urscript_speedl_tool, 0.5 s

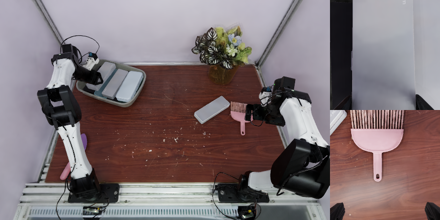R 402 703 390, 5 97 25, 98 0 -19, 94. L -372 746 652, 23 90 38, 93 -8 -36, 69. Camera 846, 0 85 53, 100 0 0

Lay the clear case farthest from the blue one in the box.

speedl(in_tool([0.000, 0.000, 0.000, 0.00, 0.00, 0.00]), a=5) # right
rq_move(0) # right
speedl(in_tool([-0.001, -0.001, 0.000, 0.00, -0.01, -0.01]), a=5) # left
rq_move(122) # left
